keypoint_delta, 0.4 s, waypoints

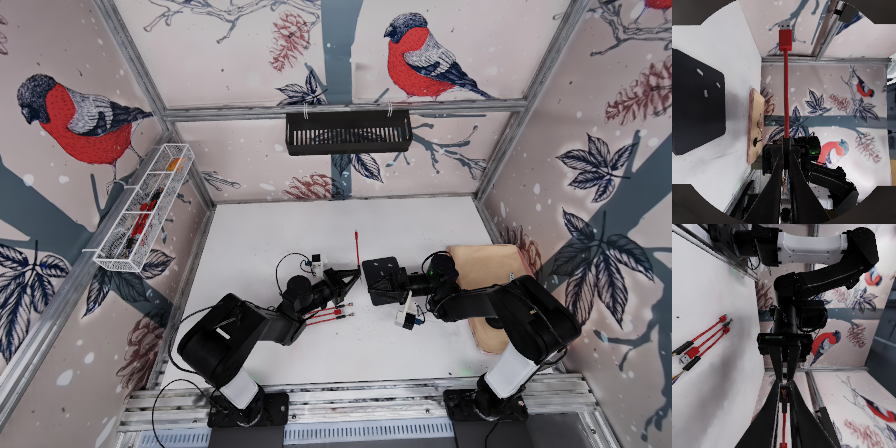R 92 710 355, -100 1 -9, -1 -100 2, 12. L 48 711 400, 86 2 52, 1 -100 2, 7. Camera 891, -1 77 64, 100 1 0

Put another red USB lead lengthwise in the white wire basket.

R486500503499489505499512504 L500500500500507500500493500
